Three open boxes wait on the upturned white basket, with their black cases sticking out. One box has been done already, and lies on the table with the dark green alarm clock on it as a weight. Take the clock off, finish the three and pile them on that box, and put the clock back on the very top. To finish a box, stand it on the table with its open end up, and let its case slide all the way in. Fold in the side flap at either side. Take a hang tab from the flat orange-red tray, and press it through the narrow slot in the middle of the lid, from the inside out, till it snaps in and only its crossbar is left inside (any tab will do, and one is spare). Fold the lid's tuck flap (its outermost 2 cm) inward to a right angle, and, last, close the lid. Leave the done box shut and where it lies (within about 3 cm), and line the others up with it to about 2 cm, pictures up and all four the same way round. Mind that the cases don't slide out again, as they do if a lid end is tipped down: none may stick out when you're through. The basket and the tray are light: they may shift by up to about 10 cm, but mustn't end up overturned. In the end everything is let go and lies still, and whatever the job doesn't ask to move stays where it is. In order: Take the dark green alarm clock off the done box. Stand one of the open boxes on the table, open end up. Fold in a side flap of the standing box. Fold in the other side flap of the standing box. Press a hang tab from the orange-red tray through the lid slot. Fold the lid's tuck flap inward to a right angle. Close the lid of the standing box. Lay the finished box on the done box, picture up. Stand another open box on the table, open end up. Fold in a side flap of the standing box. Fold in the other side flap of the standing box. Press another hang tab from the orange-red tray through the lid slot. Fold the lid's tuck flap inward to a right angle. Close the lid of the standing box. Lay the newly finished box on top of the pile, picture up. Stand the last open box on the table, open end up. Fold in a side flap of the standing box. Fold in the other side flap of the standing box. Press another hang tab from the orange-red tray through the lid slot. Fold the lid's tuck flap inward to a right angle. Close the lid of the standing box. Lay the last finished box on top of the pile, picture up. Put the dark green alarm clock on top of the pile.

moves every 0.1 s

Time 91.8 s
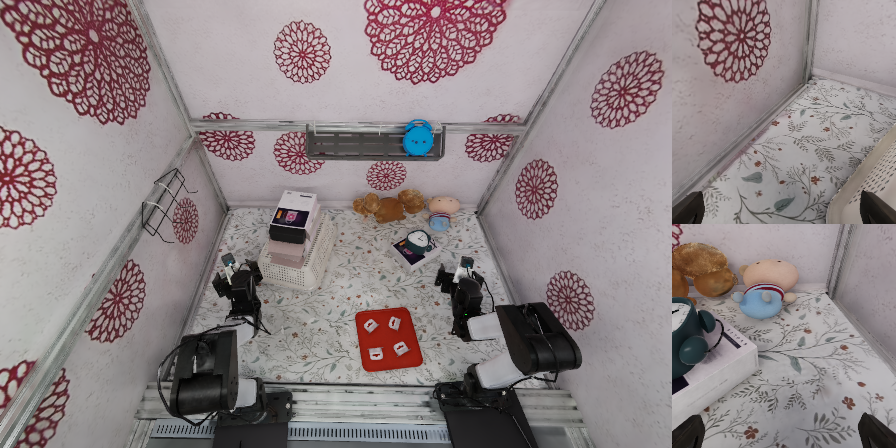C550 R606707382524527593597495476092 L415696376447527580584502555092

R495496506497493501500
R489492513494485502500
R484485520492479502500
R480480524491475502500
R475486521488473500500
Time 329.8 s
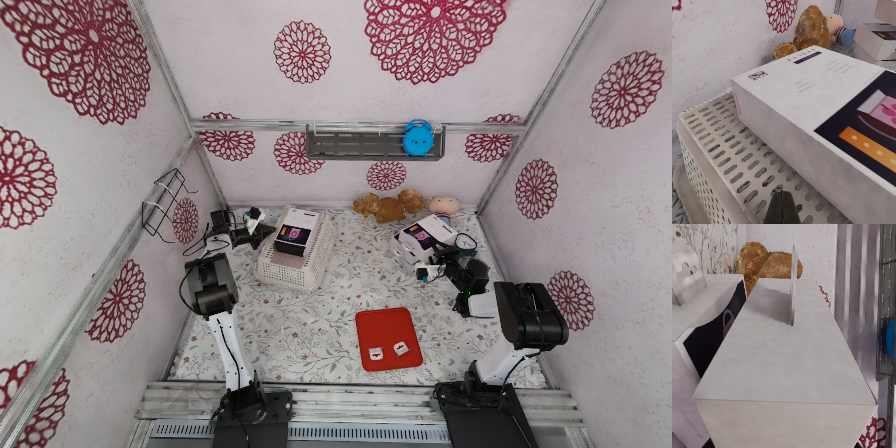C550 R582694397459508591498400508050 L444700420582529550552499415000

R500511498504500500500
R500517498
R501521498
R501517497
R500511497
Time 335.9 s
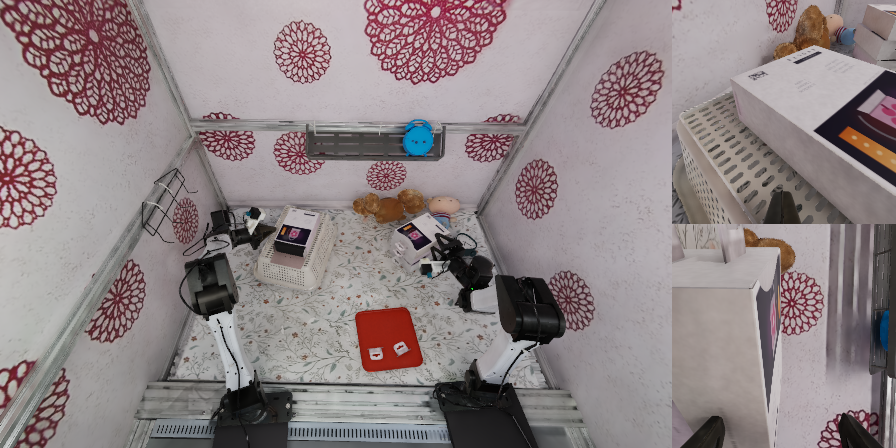C550 R587693401459506591497400505068 L444700420582529550552499415000

hold
hold
hold
hold
R507494488
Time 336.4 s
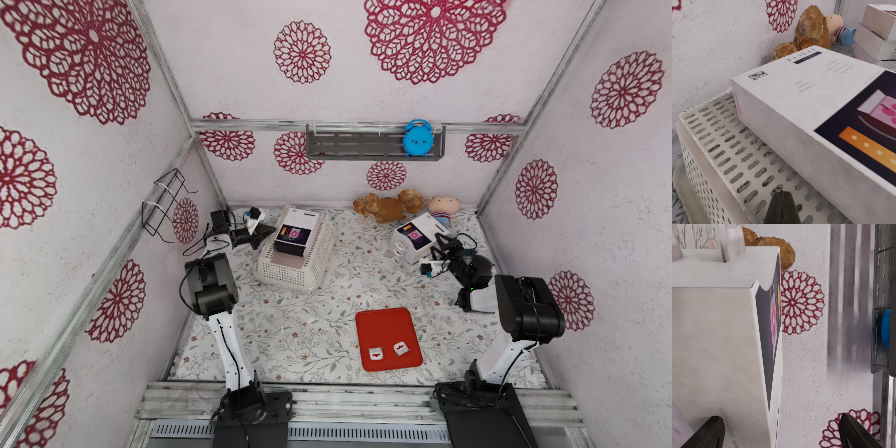C550 R587693401460506591498400506068 L444700420582529550552499415000

R514488477
R515486473
R512481471
R504483473
R501486472498497500500
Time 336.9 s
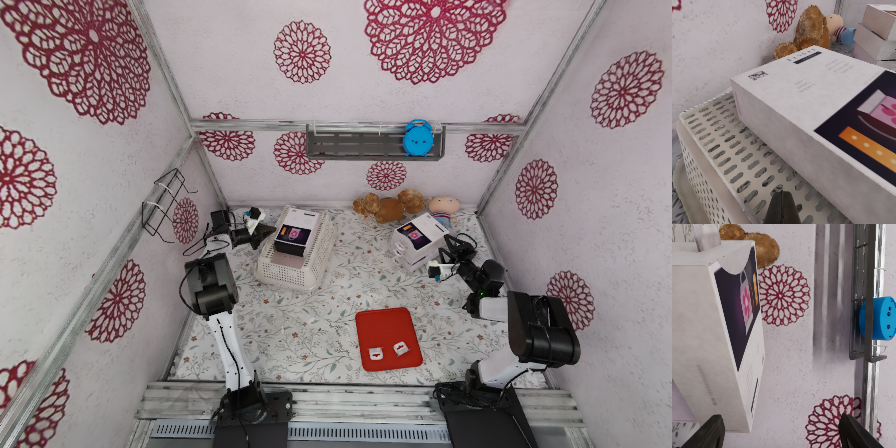C550 R591685393461504592498400503068 L444700420582529550552499415000

R501486472498497500500
R486491479497495500500
R470497485496492500500
R459503490496490500500
R466504493496492500500
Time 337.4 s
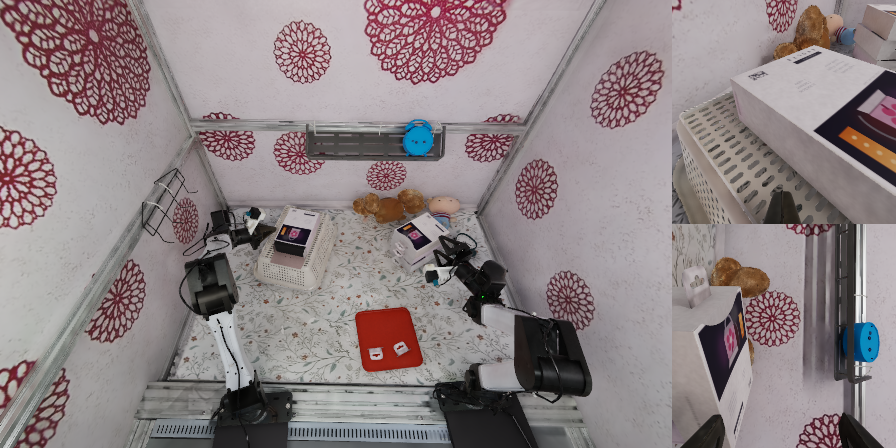C550 R581680388452504588498400504068 L444700420582529550552499415000

R470498496498494500500
R469492497500495500500
R461487498502493500500
R471486498502495500500
R473487500502496500505
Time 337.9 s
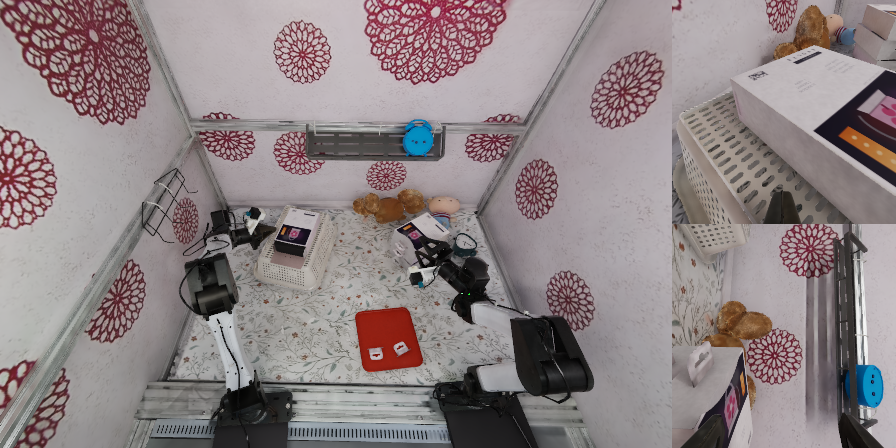C550 R567679387443506582497400505069 L444700420582529550552499415000

R470489501501495500505
R461488501502493501500
R471492502501495501500
R472496503500496500500
R470495505501495500500
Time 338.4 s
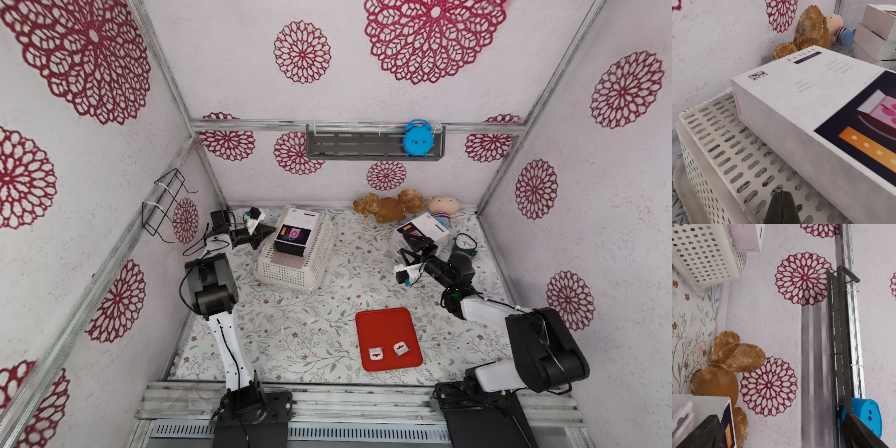C550 R553676387436505576497400504072 L444700420582529550552499415000

R461494505501493500500
R470495504501495500500
R471496505501496501500
R469497507501495501500
R462497509501494501500
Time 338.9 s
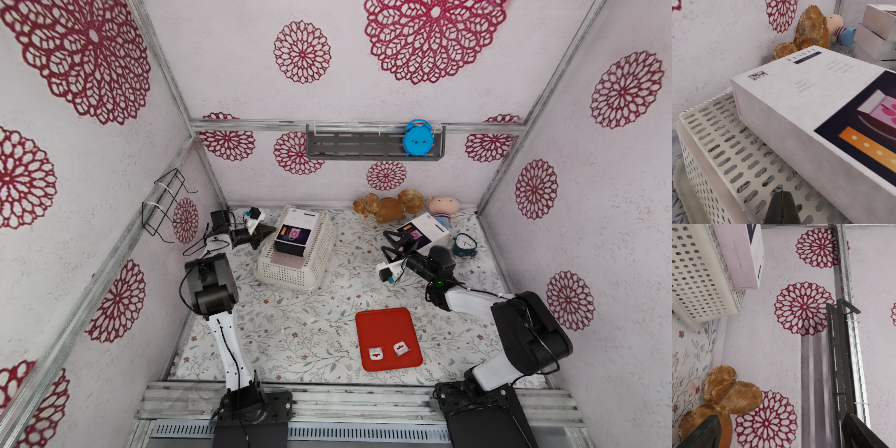C550 R537677390428505570497400505072 L444700420582529550552499415000

R471496507502495501500
R471495507502495501500
R469496509502495501500
R461496511502494501500
R470498508502495501500
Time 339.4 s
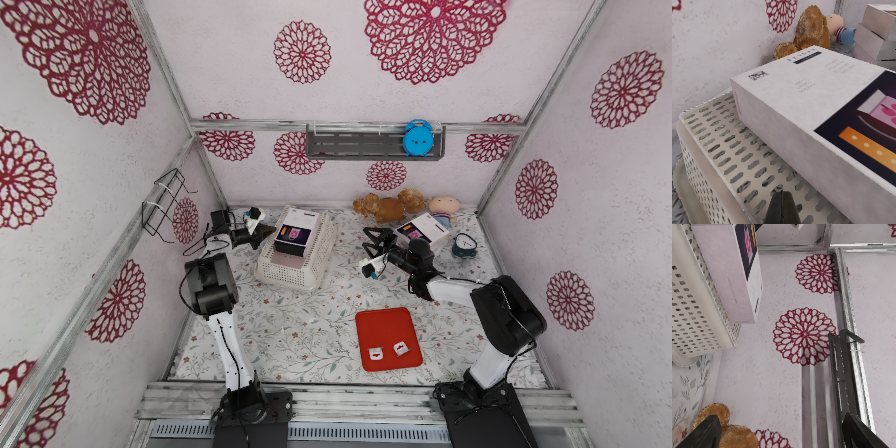C550 R522677393422505563497400504072 L444700420582529550552499415000

R471499509501495501505
R470501510501495501505
R462501512501494501500
R469502508501494500500
R470503508500494500500
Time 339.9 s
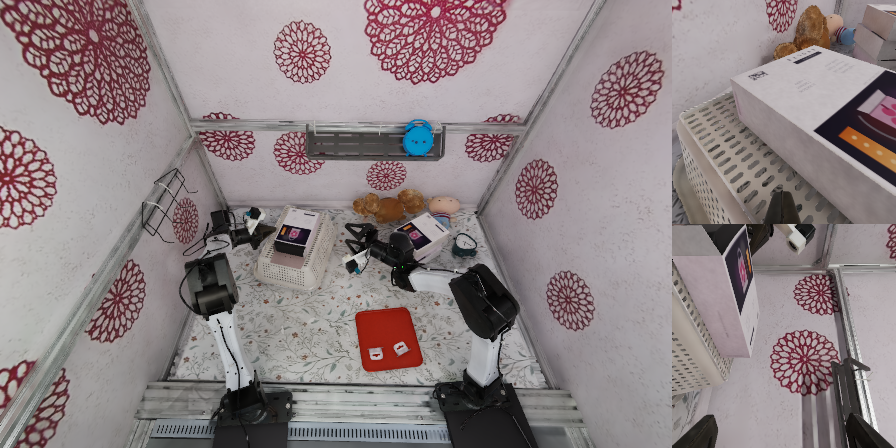C550 R508678398418503557498400502077 L444700420582529550552499415000

R469503509500494500500
R464504510500493500500
R469506506500493499500
R474507504499494499500
R480506504499494499500
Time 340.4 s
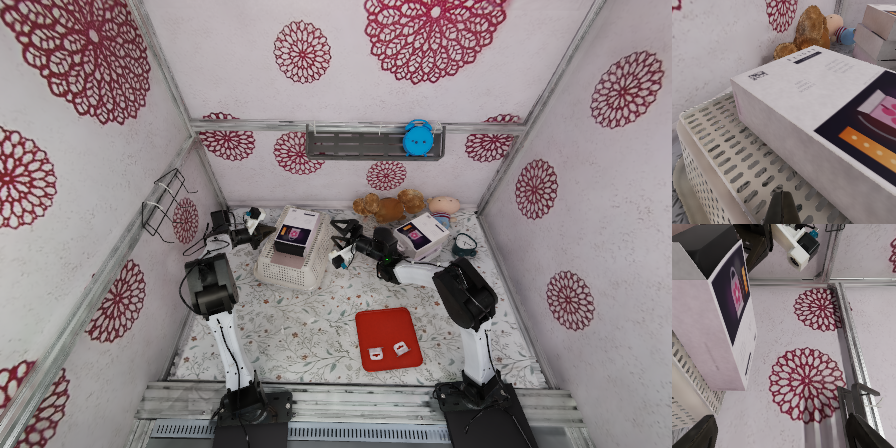C550 R496678402415502552498400502077 L444700420582529550552499415000

R481504504500495499500
R483505502500495499500
R486505500499495499500
R488505499499496499500
R490504500499496499500
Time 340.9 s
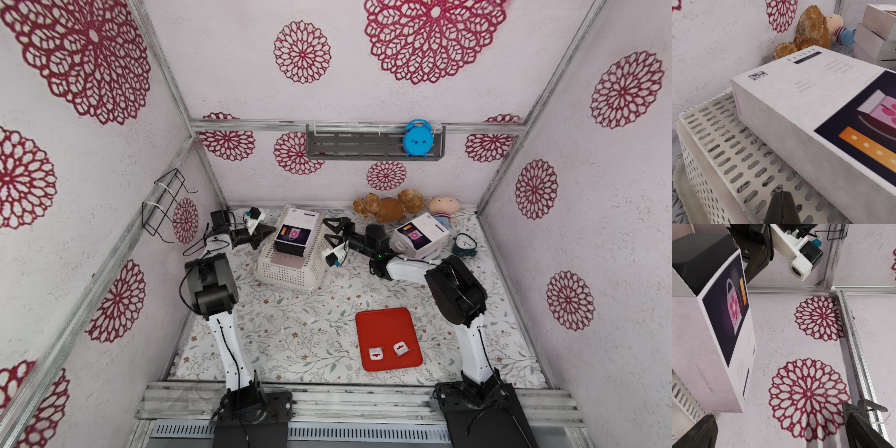C550 R491679404413502549498400502077 L444700420582529550552499415000

R490504500500496499500
R490504500500496499500
R491505500500496499500
R494505499500497499500
R496504498500497499500
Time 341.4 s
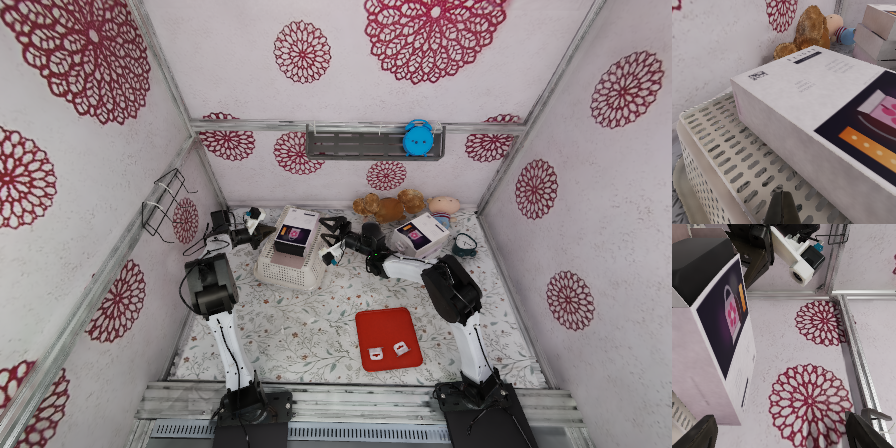C550 R488679405412502548498400502077 L444700420582529550552499415000

R498503498
R498503498
R498502498
R498503498
R499503498
R500502499
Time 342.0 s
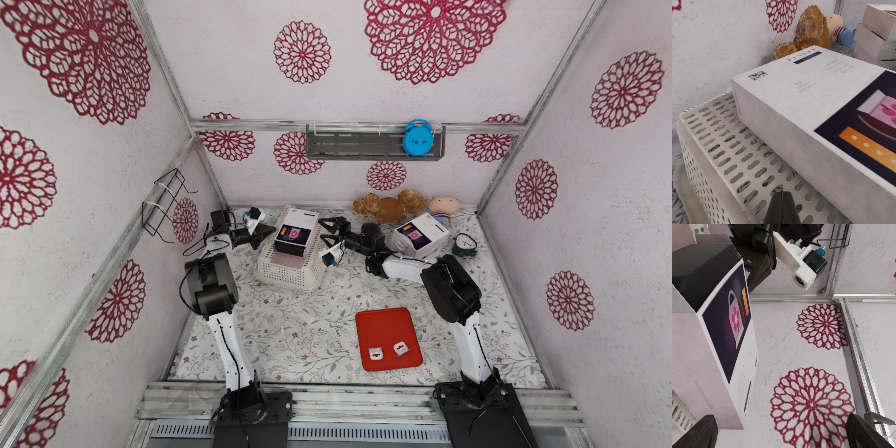C550 R487680404411503546498400502077 L444700420582529550552499415000

hold
hold
hold
hold
R501515501 L505498499
R501530501 L510497498
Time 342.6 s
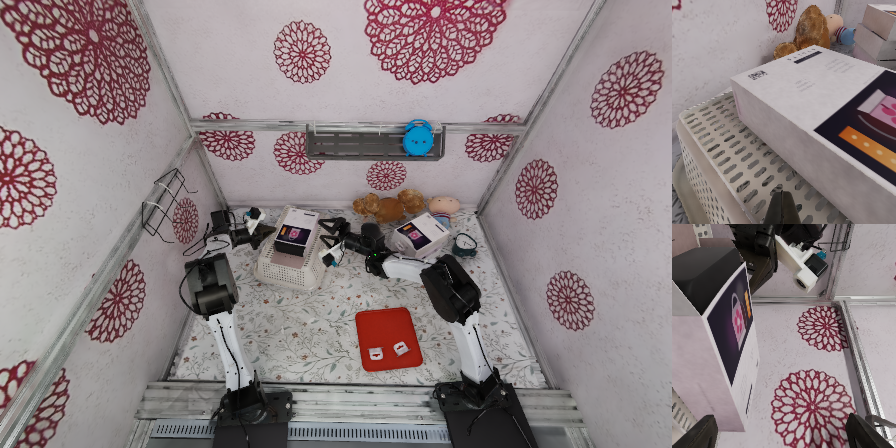C550 R487682404411503545498400502077 L444701419582529550552499415000

R501530501 L509497498
R502536500 L513492499
R502536498 L514487501502499501500
R502524498502500502500 L512486501503499501500
R495519500 L515487501503499501500
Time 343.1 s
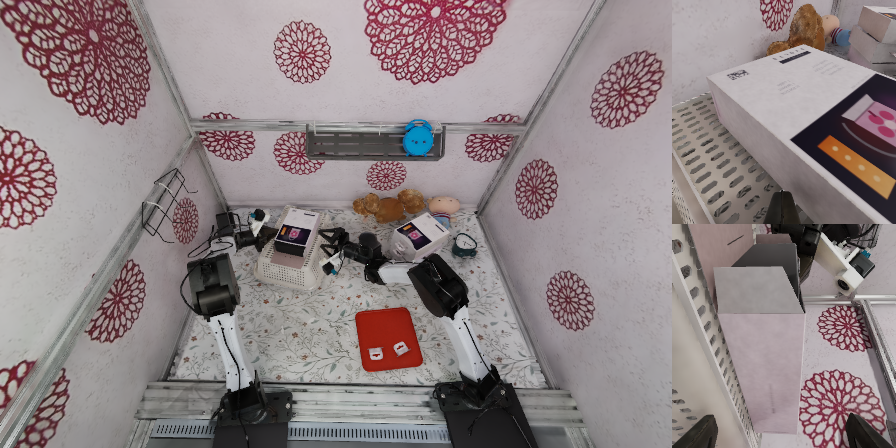C550 R487696405411506545496400504077 L449701418582529549552496415000

R488510502 L517490500503499502500
R489501502503501503500 L521492498502499502500
R492495501503501503500 L524492499503499502500
R497493499502501502500 L524491499503499501500
R498494500502501502500 L522491500503500501500
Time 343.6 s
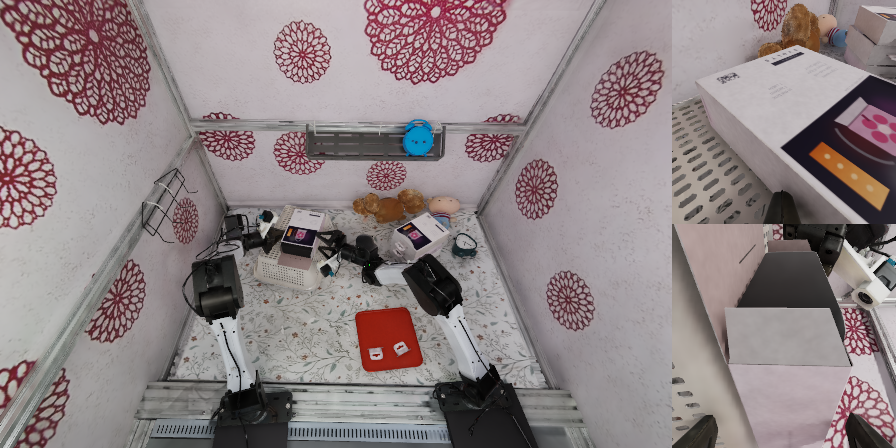C550 R484699405411505545496400504077 L456701416582530549553495415000

R498494500502501502500 L517490501504499501500
R498494500 L511490502504499501500
R498495500 L510491501504499501500
R499496500 L510491502503500501500
R500498501 L512491501503500501500
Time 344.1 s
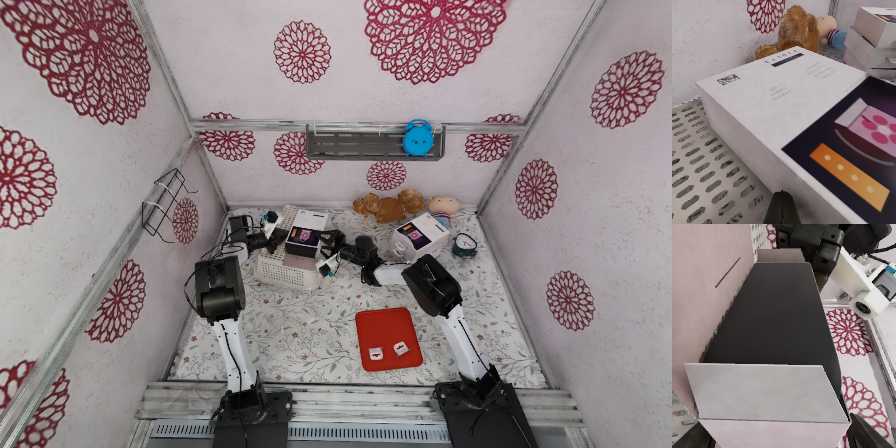C550 R483698405411503545497400502077 L460701415581530550553496416000

L514491500503500501500
L514491499503500501500
L511491500503500501500
L507491502504500501500
R501501500499500500494 L504492502503500501500
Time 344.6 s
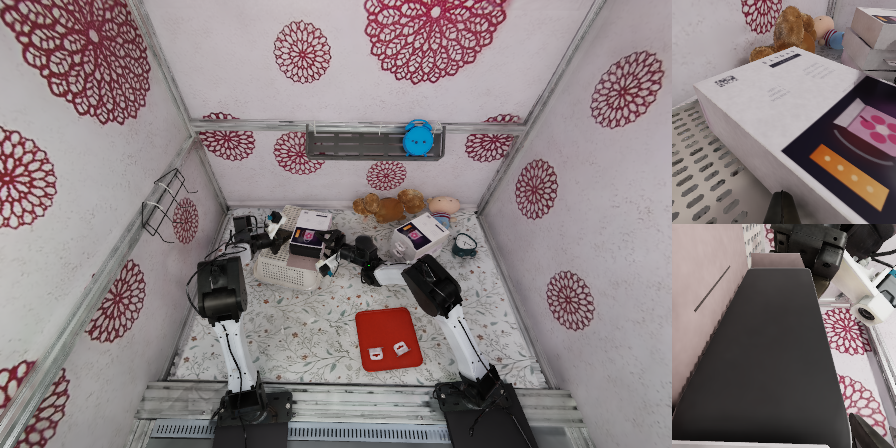C550 R483698405411503545498400502076 L463701415581530550553496415000

R501501500499500500494 L503492502503500501500
R501501500499500500488 L504492501503500501500
R501501501499500500488 L504492501503500501500
R501501500499500500488 L503492501503500501500
R501501501499500500488 L503494501
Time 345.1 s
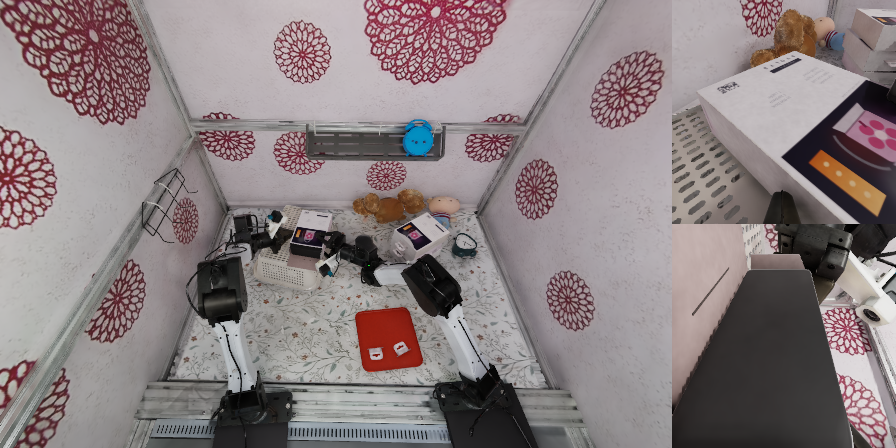C550 R483698405411503545498400502056 L463699415581530550553498415000

R500501500500500500488 L501497501
R500500500500500500488
R500498500500500500488
R500498500500500500494
R500498500500500500494
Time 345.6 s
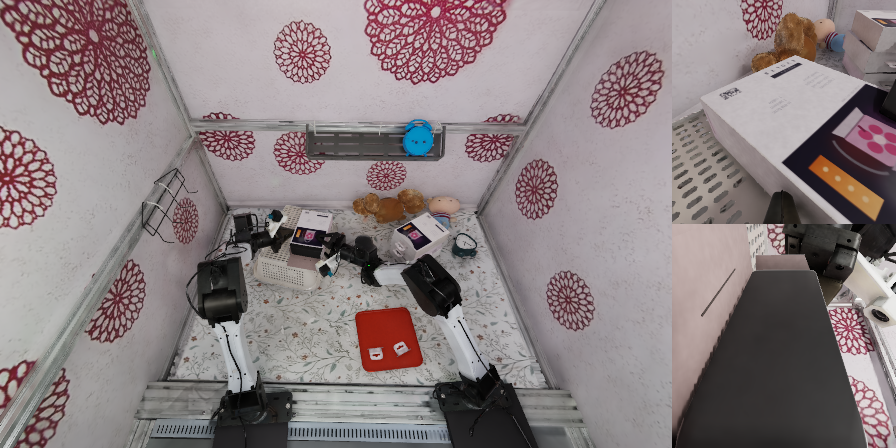C550 R483698405411503545498400502050 L463698415581530551553499415000

R500498500500500500494
R500498500500500500504
R500498500
R500498500
hold
hold
R500498500
hold
hold
R500498500
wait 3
R508486495498502501500 L486485501500495500500
R515473491496503501500 L472469502500491500500
R522469487492507503500 L463460497500487500500
R524468486489511506500 L459455491500484500500
R520471489491511507500 L465463490500485500500
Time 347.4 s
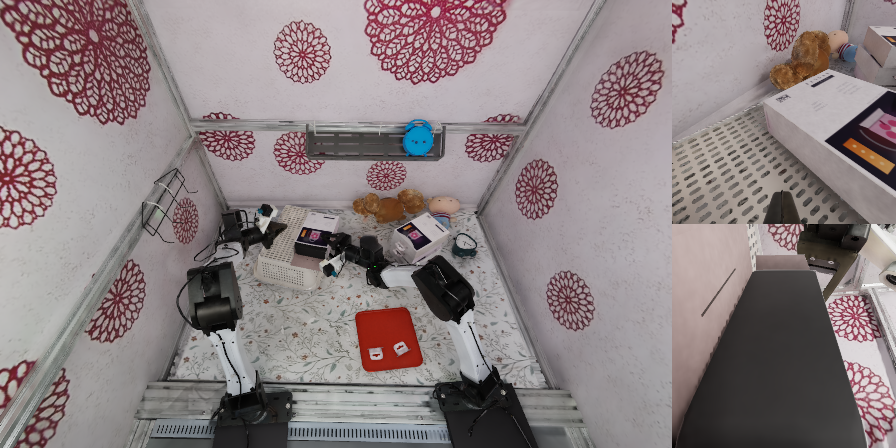C550 R489694402414509550497401514050 L455687414576528559561500421000

R521472490490514509500 L475477479498486500500
R521471487489515511500 L481489471497485500500
R516474489492512510500 L487496477498488500500
R517475490492513511500 L485489477501488501500
R519476491492514511500 L481484476503486502500
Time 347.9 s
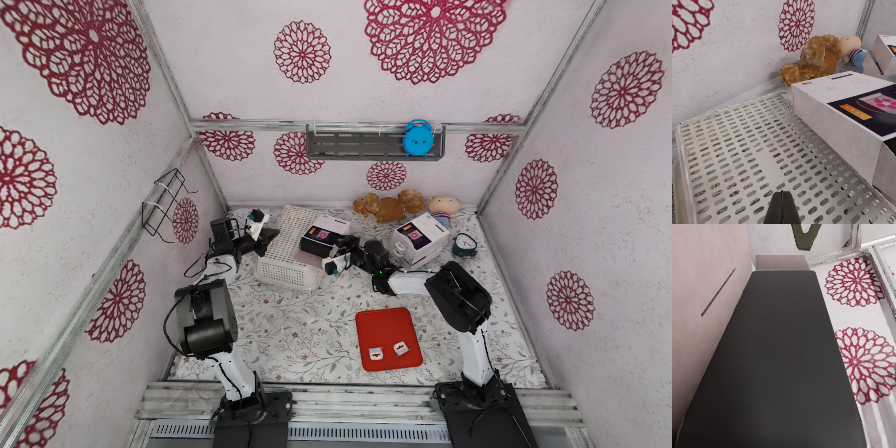C550 R496690397422513562507405529050 L451684402568530567571497429000

R519477491493513510500 L481487475502486501500
R520476489491515512500 L484487486503490502500
R522474489491517514500 L488489500503493502500
R524474487490519516500 L490497504501495501500
R525474487490520518500 L491500504500496501500
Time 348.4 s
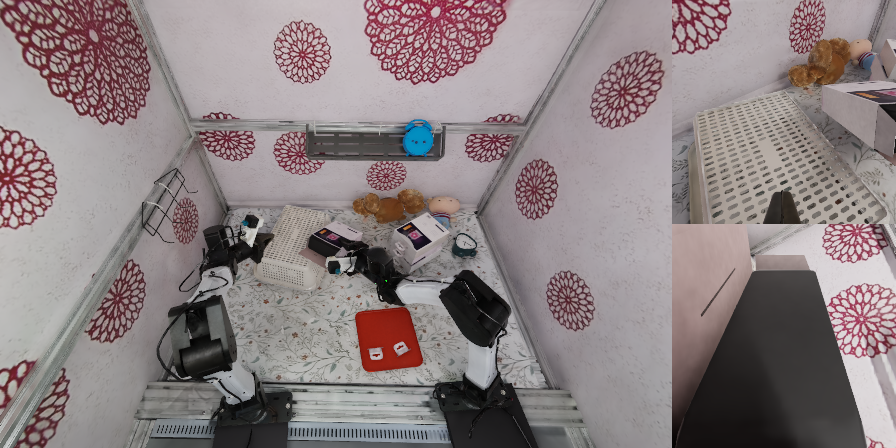C550 R503688392434518573522412542050 L449680397563529572576498435000

R523476490492519518500 L503499494500494501514
R522480492493517517500 L515498485501492501507
R520483493494516516500 L525496476501491500500
R515484496497512512500 L520490485503493501500
R513483495498512512500 L518487487504492501506
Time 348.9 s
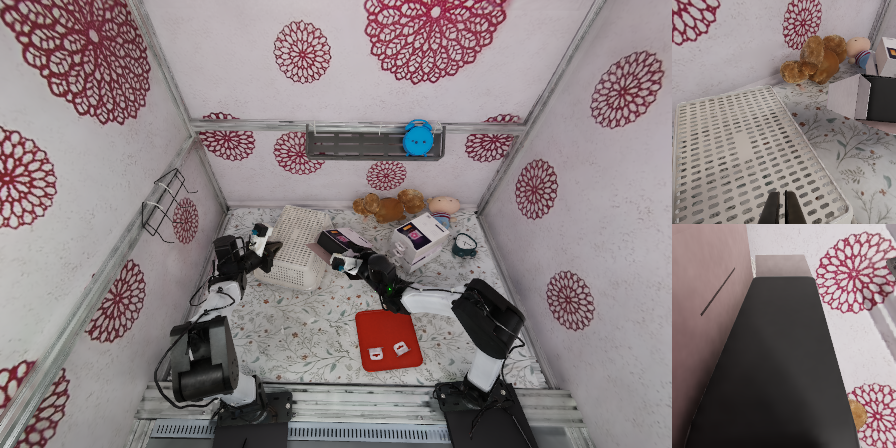C550 R509688389446521582541422547050 L456681389559530575579498439006

R513483495499512513500 L518491486503490501506
R515484492498513514500 L524496479501490500500
R513483494499510513500 L520494485502492500500
R513483494499511513500 L517492487503490500505
R514483494499512514500 L517494485502489500505
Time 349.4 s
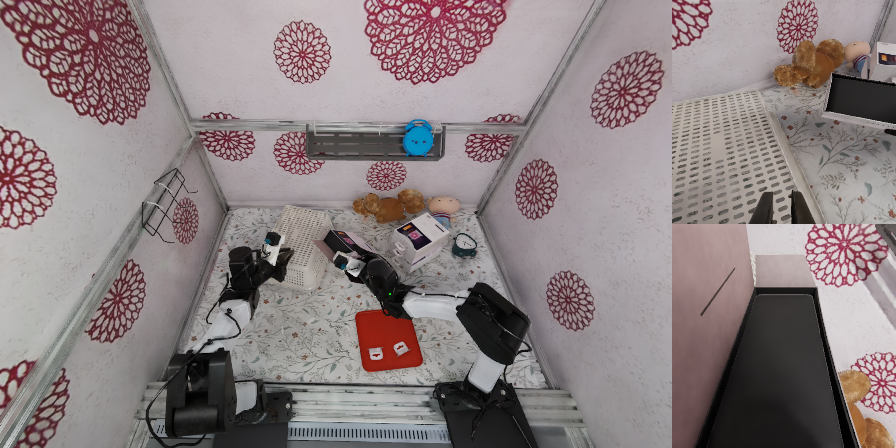C550 R513688386455523586553429546050 L467680380554530579583499444013

R515486492499514515500 L524496479501488500500
R512486494500511513500 L516494486502490500500
R514488495500512514500 L513495487501488499505
R516489494499514516500 L515499486500487499505
R516488493499514516500 L516501484500488500500
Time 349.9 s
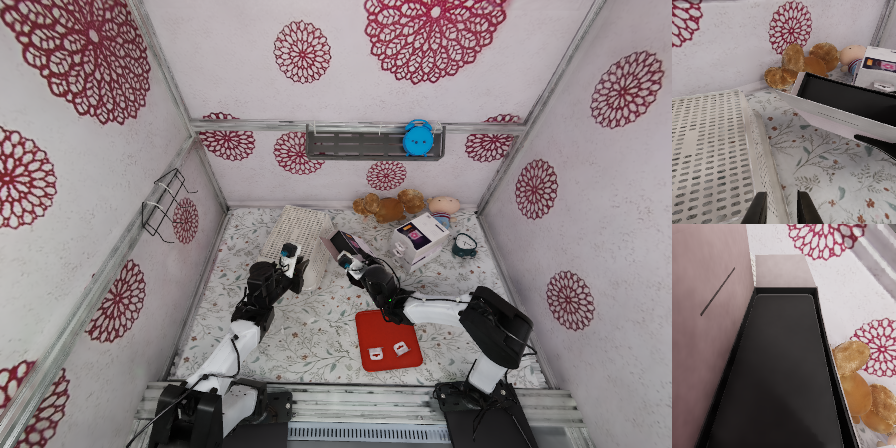C550 R517690384465524591566438542050 L480678370550528582586500448019

R516490491498516517500 L519498481500488500500
R518491491498518519500 L516499482499486500500
R517491493499516517500 L510502486498487500500
R519495493499517517500 L511504485498486500507
R521496493499519519500 L511505484498484500507
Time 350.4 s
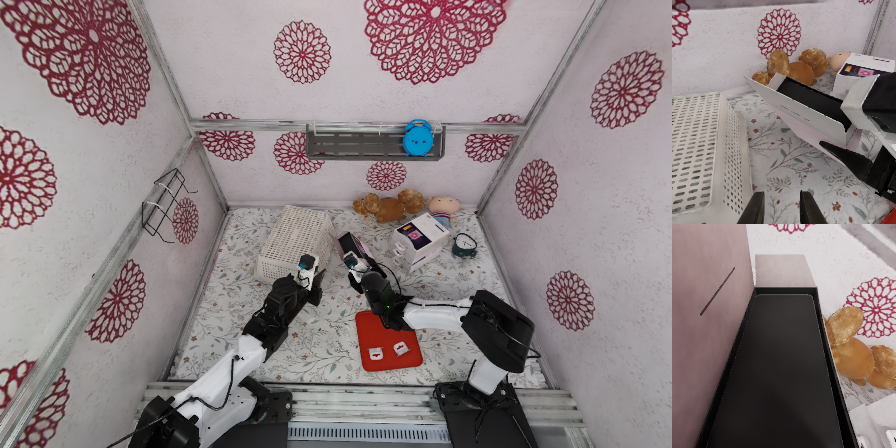C550 R521692380477526594581452533050 L491676361545527585588499453024

R518495494500516516500 L508505488498486501500
R518496493500517517500 L509503486499486501505
R520497492500518518500 L508501486500484501505
R518496493501516516500 L507499488500486500500
R519498492501518517500 L500498496501489500500
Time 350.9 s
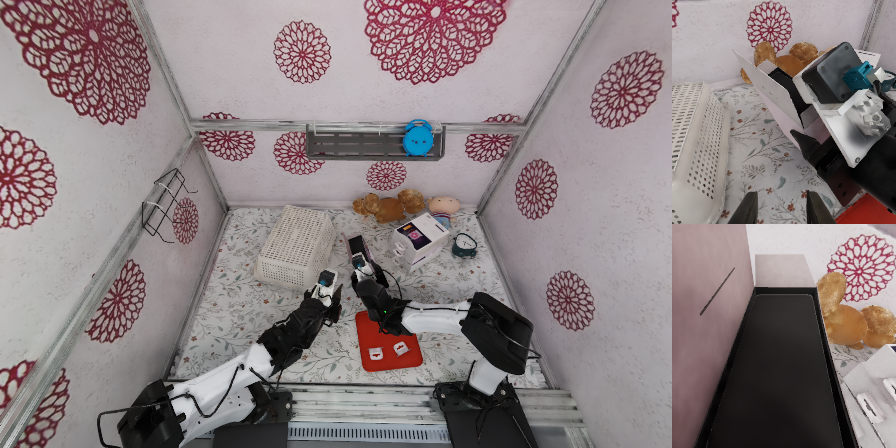C550 R525694378490527596592467519050 L501678351541528587591500458030

R521500491500520518500 L489496507501489500500
R523502489500522520500 L489494508501491500500
R524503489501524521500 L493495507501494500500
R522503491502522520500 L495495506501495500500
R518502494504520517500 L496495506501496500500
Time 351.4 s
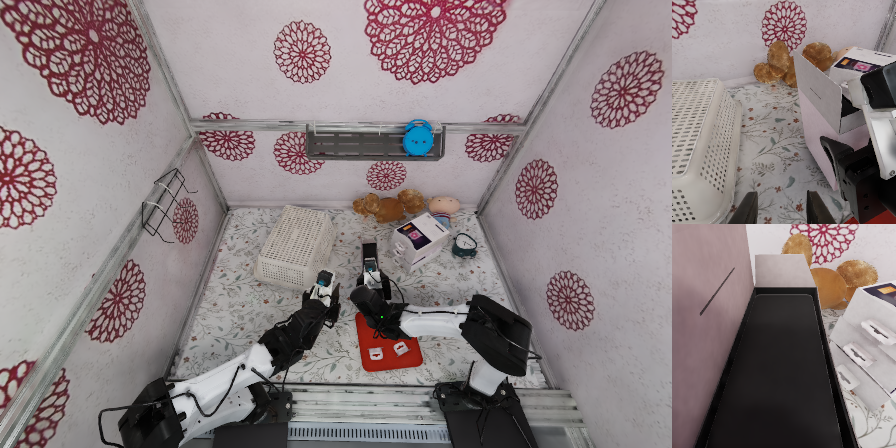C550 R532699373505531595599486499050 L499678352535528589593500463030

R515502496504517514500 L497494505501496500500
R512502497504514511500 L498494503
R509504498504510506500 L499497502
R506505499504508503500
R505506500504506501500
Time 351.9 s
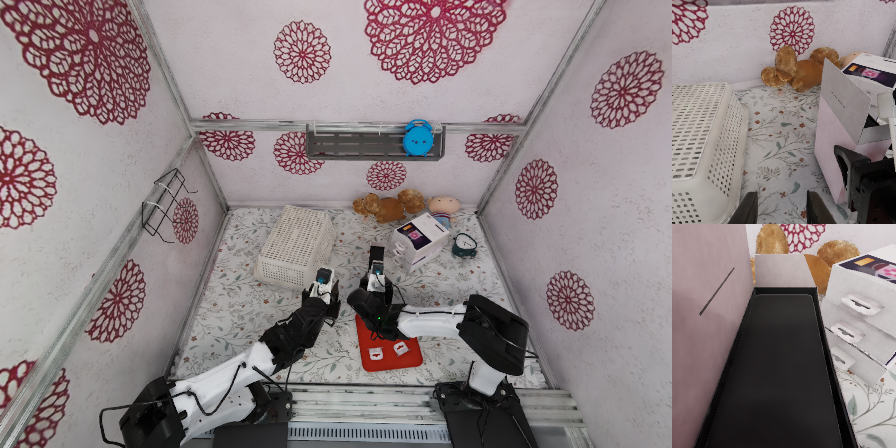C550 R534702372512532594599498488050 L498676353532527591594500467030

R504506500504505500500
R504504501504504499500
R504503501504504499500
R504503500503503498500
R504502500503503498500
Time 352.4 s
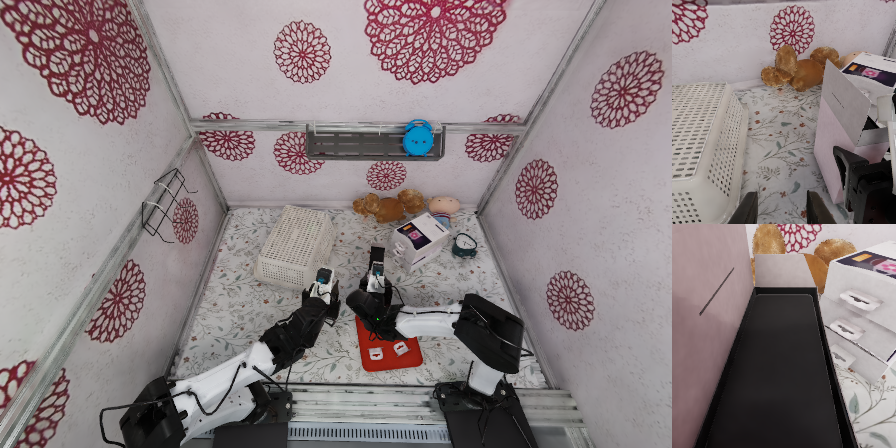C550 R534702372513531594599499487050 L498676353532527591594500467030

R504502500503503498500
R504502500503503498500
R504502500503503498500
R504502499502502498500
R504501499
R504501499
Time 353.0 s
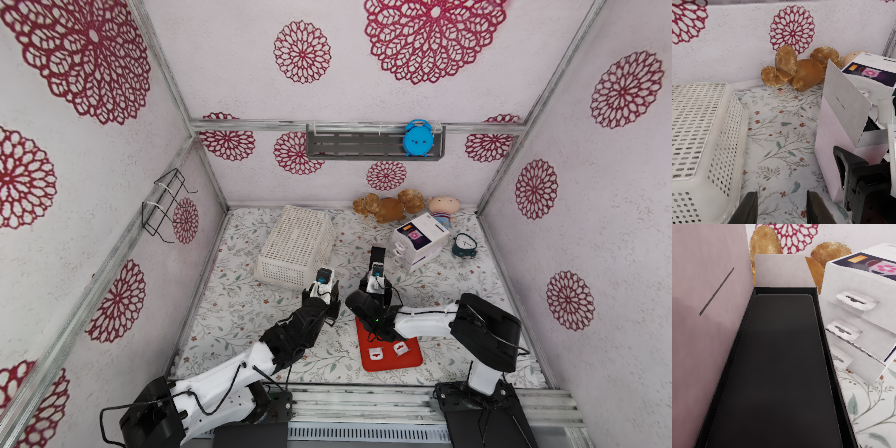C550 R534703372515529595599499485050 L498676353532527591594500467030

R503501499
hold
hold
hold
R500500500500500499514
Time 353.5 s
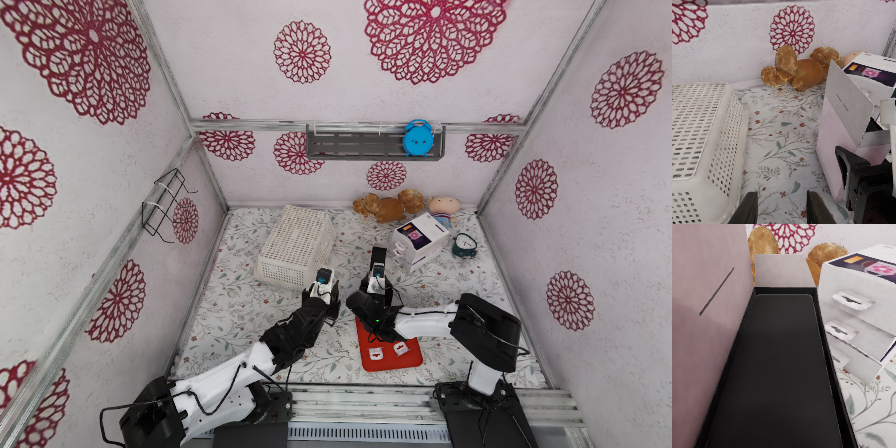C550 R535703372516528595599499484051 L498676353532527591594500467030

R500500500500500499507
hold
R498502500
R498503500
R498503500
R498503500
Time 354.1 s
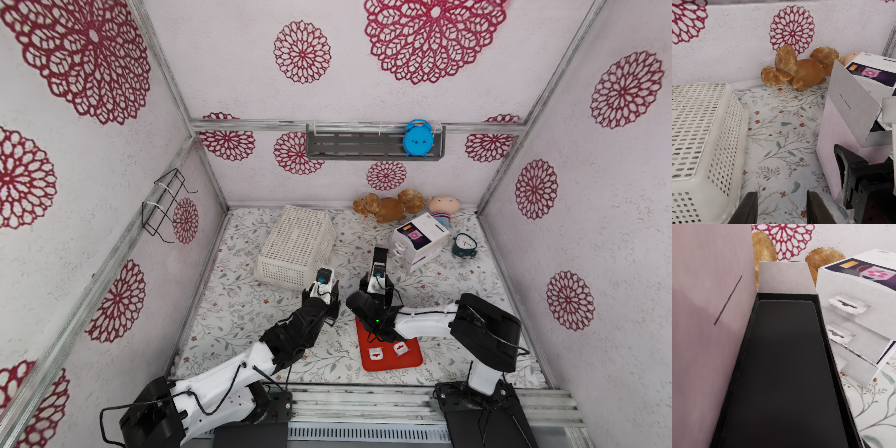C550 R536702372517527595599498483057 L498676353532527591594500467030

R498503500498499500523
R498503500498499500523
R498503500499499500513
R498502500
R498501500
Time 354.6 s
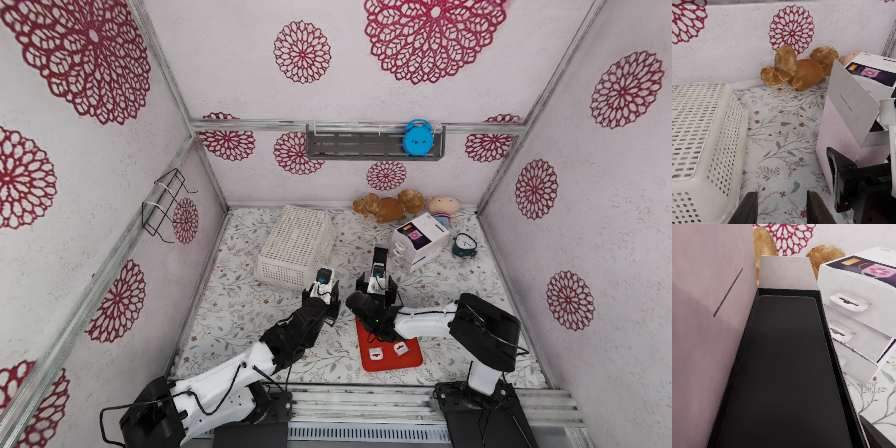C550 R535703372517527595599497484079 L498676353532527591594500466030

hold
R497495486
R495491472
R498486462499494501500
R505476460499491502500
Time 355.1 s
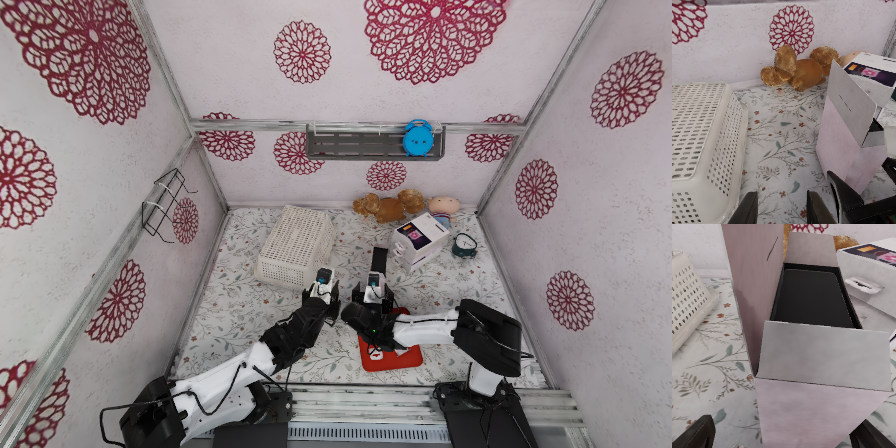C550 R531703363510530595600496491079 L498676353532527591594500466030

R516473469498487503500
R518479475495483502500
R516487480493478499494
R511489483493475498494
R508489487493473497489
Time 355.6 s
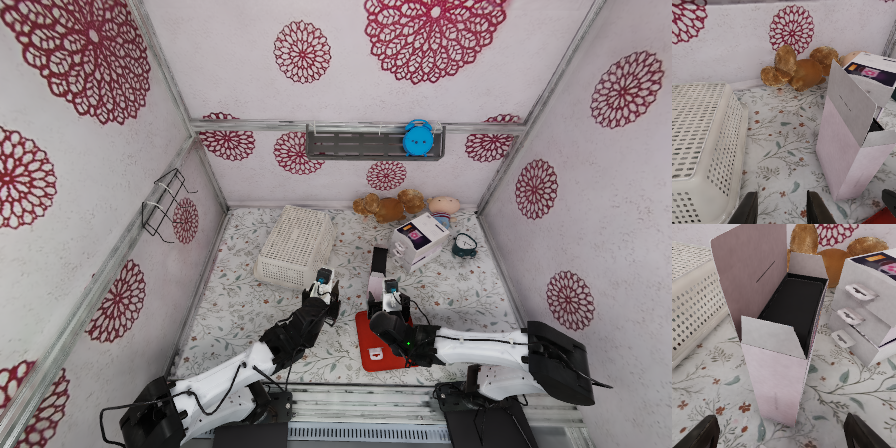C550 R538695353486537592599500515073 L498676353532527591594500466030

R507489491493472497492
R506491495493472496488
R506495495492470494491
R505499496492470492488
R504501496492469492491
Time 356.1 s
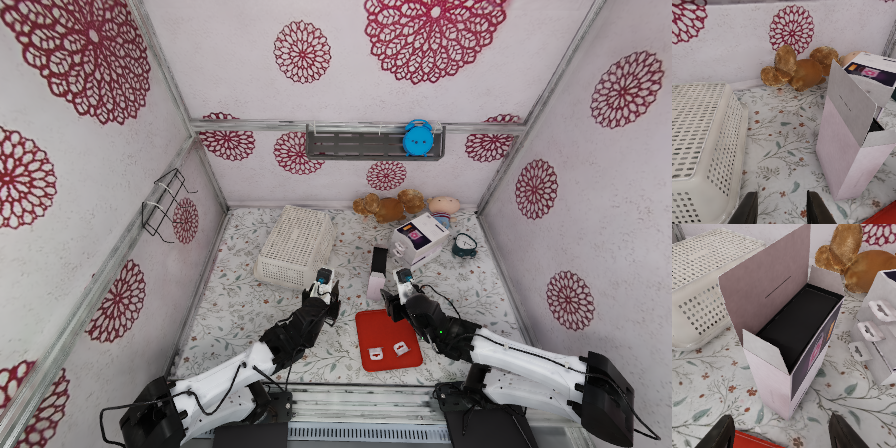C550 R543689355462545581591501542054 L498676353532527591594500466030

R502501496492468492488
R501496497493468493490
R498488499494467495488
R497484500495465496488
R498486500495465495488
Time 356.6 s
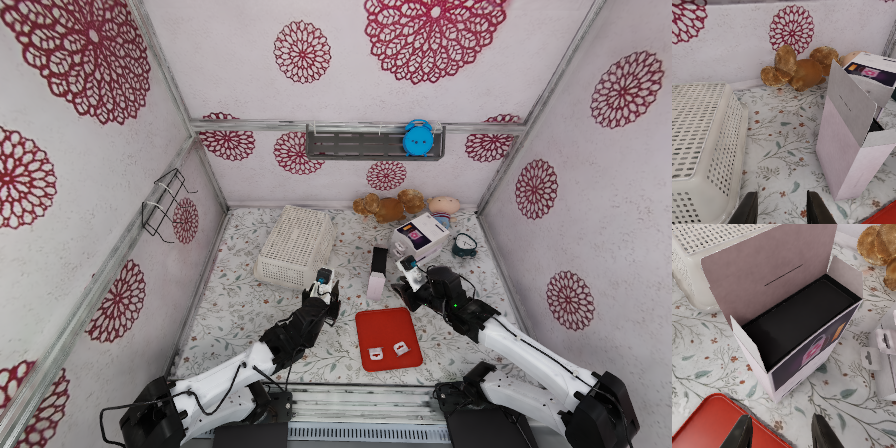C550 R548689359446557561575500566033 L498676353532527591594500466030

R500489499495464495488
R500490496496465495488
R500490495497468496488
R499491492498472497489
R498493489499479499493
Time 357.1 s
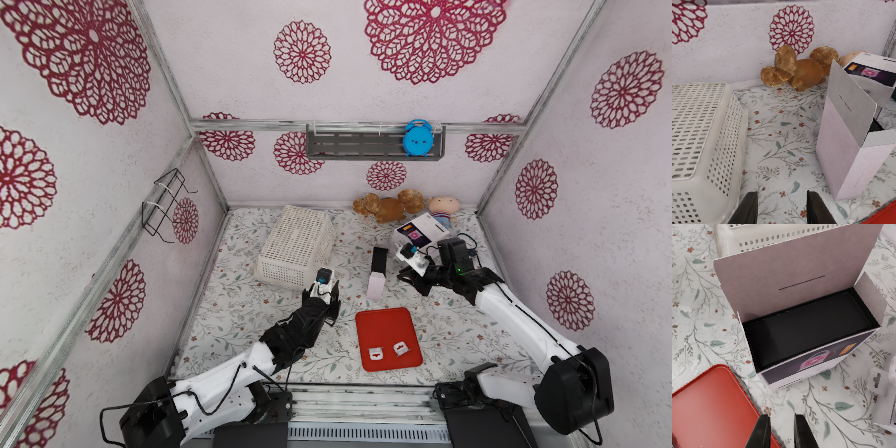C550 R550686363434565538551501586013 L498676353532527591594500466030

R499494490499483500492
R501493493499485500493
R503491498499485499495
R504490500500485499500
R503492497499486500500
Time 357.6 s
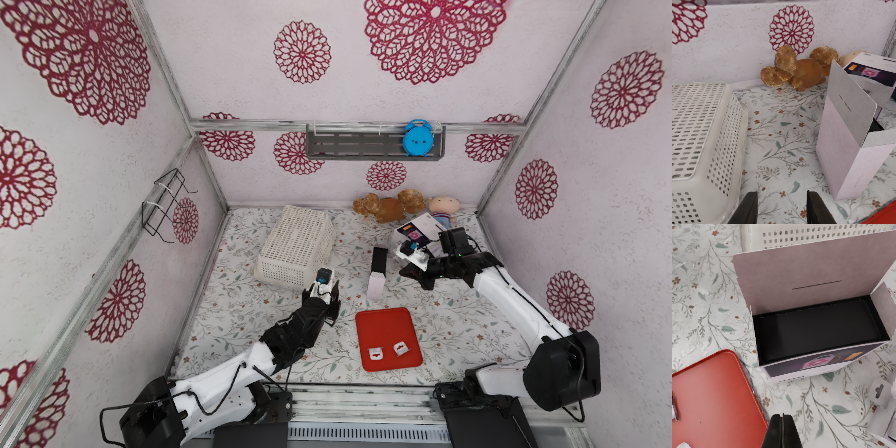C550 R551685365432568526536501593000 L498676353532527591594500466030

R502494493499490501500
R500496491499493502500
R499495492500495502500
R499494495500497503500
R499493496500497503500
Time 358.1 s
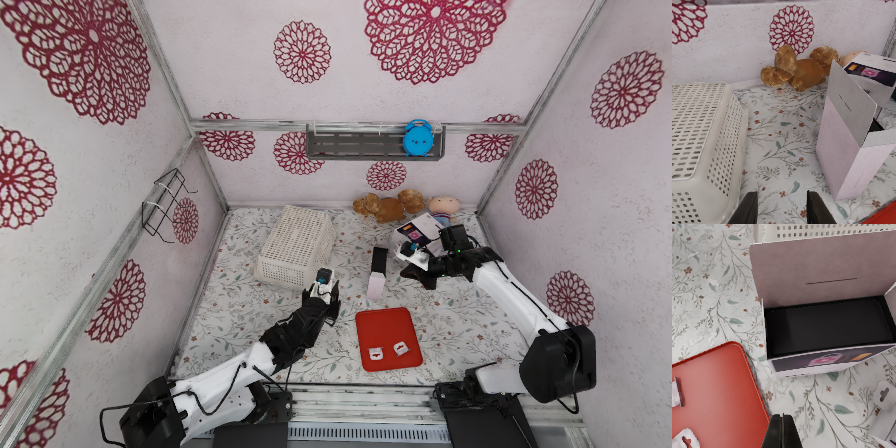C550 R551685363431569521530502595000 L498676353532527591594500466030

R499493497500498503500
R500494499
R500497499
hold
hold
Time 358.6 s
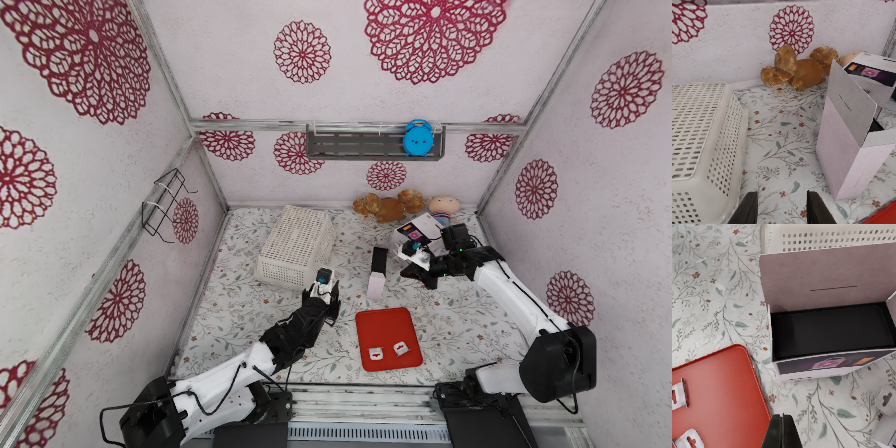C550 R551684363429568519529503596000 L498676353532527591594500466030

hold
R487503493500497498500
R475506486500492496500
R470508483500491495500
R465509491500494495500
R464510502500498495500
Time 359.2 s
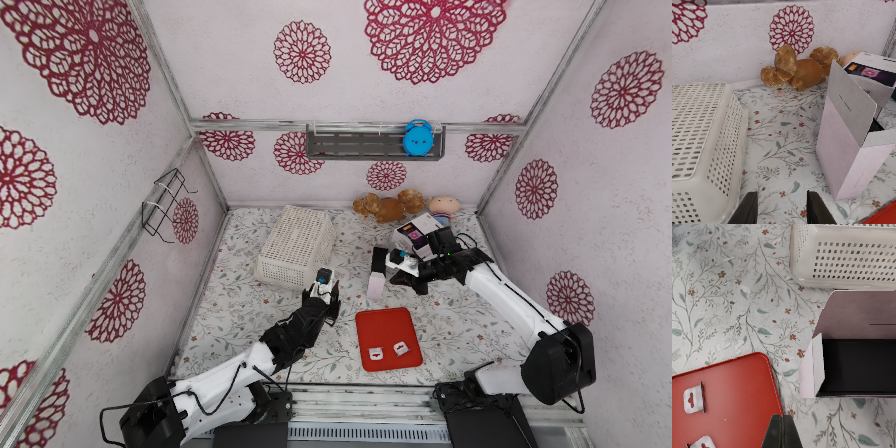C550 R541684356428569510517503599000 L498676353532527591594500466030

R466509510500501496500
R477508515501503497500
R488506518501505497500
R497505522502505498500
R500505525502504498500
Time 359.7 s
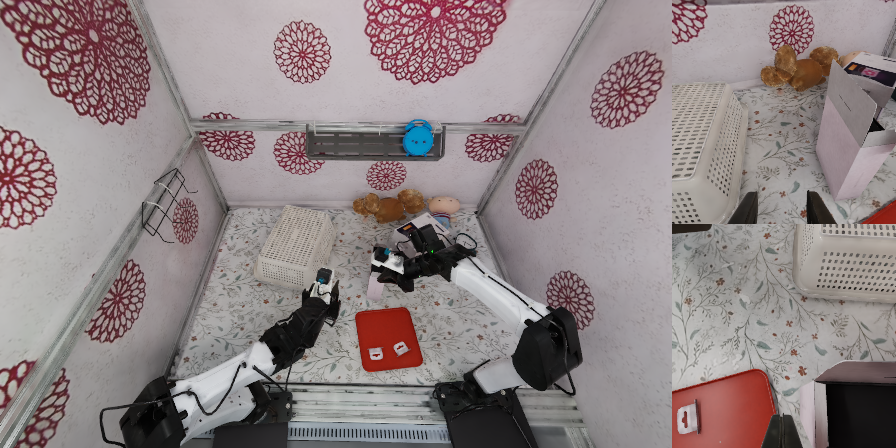C550 R533686359429570509515503599000 L498676353532527591594500466030

R502506526501503498500
R504505527501503498500
R503508522501502498500
R502512515
R501515510
